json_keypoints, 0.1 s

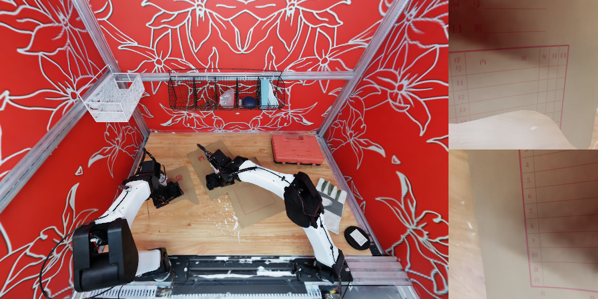R 337 110 60, 17 38 -91, 40 -87 -29, 76. L 264 296 69, 23 -25 -94, 38 -87 32, 77. Camera -59 63 787, 65 1 -76, 0 -100 -1
{"right": {"points": [315.9, 64.6, 169.0, 317.7, 152.2, 74.0, 355.9, 68.6, 46.2]}, "left": {"points": [236.8, 325.9, 182.0, 282.6, 253.7, 84.8, 245.9, 338.0, 53.4]}}

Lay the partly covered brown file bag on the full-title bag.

{"right": {"points": [341.0, 37.7, 176.6, 339.9, 127.0, 83.2, 381.9, 45.7, 54.3]}, "left": {"points": [275.6, 304.7, 182.8, 326.7, 238.9, 84.0, 284.9, 320.3, 54.9]}}
